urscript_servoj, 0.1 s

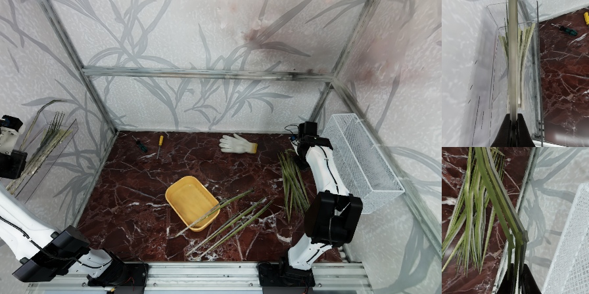R joints -9 98 88 -56 25 -35, 384 -438 205, 29 -47 -83, 27 -79 55, 6. L joints 54 84 121 -85 20 55, 229 522 424, 65 31 -69, 0 -91 -41, 6. Camera -109 -39 895, 64 -2 -77, 0 -100 3
servoj([-0.1565, 1.7059, 1.5383, -0.9834, 0.4405, -0.6141]) # right
rq_move(239) # right
servoj([0.9434, 1.4646, 2.1191, -1.4755, 0.3508, 0.9622]) # left
rq_move(238) # left

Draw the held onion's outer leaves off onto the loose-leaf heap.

servoj([-0.2026, 1.5836, 1.2104, -0.8231, 0.5449, -0.6142]) # right
rq_move(243) # right
servoj([0.9412, 1.5347, 2.1595, -1.5275, 0.1351, 0.9853]) # left
rq_move(245) # left
